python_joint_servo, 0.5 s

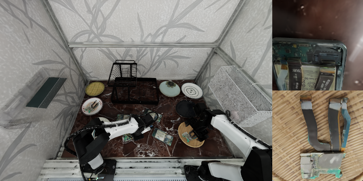R joints 6 80 51 -61 0 67, 216 -282 74, -1 0 -100, -87 -48 1, 92. L joints -51 97 57 -47 -8 16, 197 94 30, 12 6 -99, -91 -39 -14, 0. Camera -42 80 795, 64 4 -77, 6 -100 0
right.servo_j([0.098, 1.401, 0.892, -1.067, 0.001, 1.164])
right.gripper.move(0.092)
left.servo_j([-0.888, 1.698, 0.990, -0.825, -0.132, 0.275])
left.gripper.move(0.000)

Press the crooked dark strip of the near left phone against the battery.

right.servo_j([0.096, 1.465, 0.730, -0.847, 0.010, 1.154])
right.gripper.move(0.094)
left.servo_j([-0.890, 1.748, 0.940, -0.788, -0.115, 0.281])
